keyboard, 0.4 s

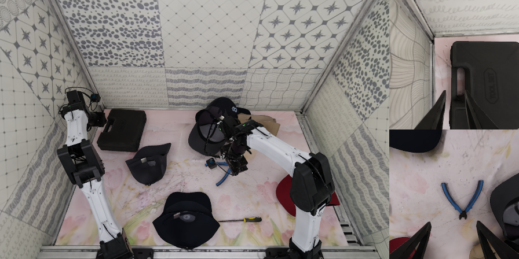R 156 778 435, -10 99 1, -37 -5 93, 82. L -443 776 671, 4 83 56, 100 -1 -6, 35. Camera 884, 1 78 63, 100 -1 0

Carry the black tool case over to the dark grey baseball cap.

R> a9 r3 w22 q2 z11 L> x1
